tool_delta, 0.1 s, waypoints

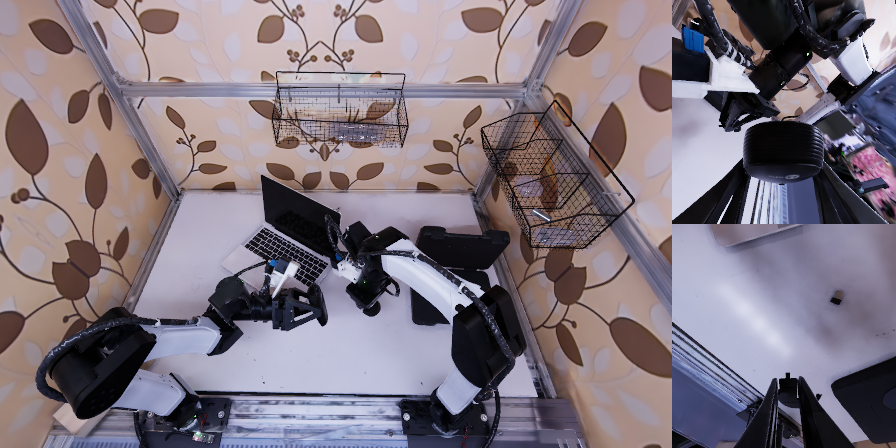R 62 765 368, -14 99 -3, 68 12 73, 17. L -49 678 311, 100 -3 -3, -4 -75 -66, 57. Camera 888, -1 77 63, 100 1 0

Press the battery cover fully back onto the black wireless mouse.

R475468418528506551493 L535512502508516558459
